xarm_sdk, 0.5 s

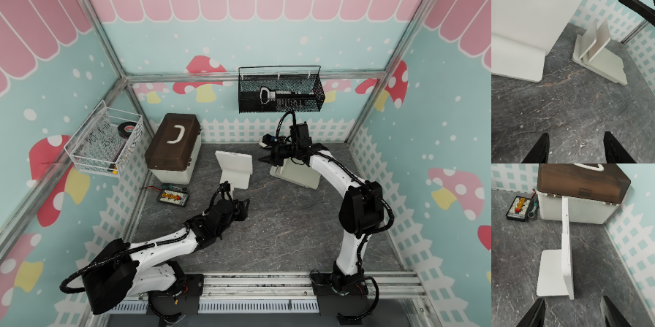R 451 -28 235, 30 83 -47, 95 -20 24, 49. L 272 59 145, 76 -47 -44, -25 -85 47, 49. Camera -125 45 883, 63 0 -78, 0 -100 0
right.set_servo_cartesian([451.3, -27.6, 235.3, 153.0, -57.9, 101.2])
right.set_gripper_position(441)
left.set_servo_cartesian([272.2, 59.5, 145.0, 133.1, -49.6, 22.9])
left.set_gripper_position(447)

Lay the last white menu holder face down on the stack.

right.set_servo_cartesian([448.5, -17.7, 232.7, 153.8, -56.7, 102.2])
right.set_gripper_position(449)
left.set_gripper_position(456)
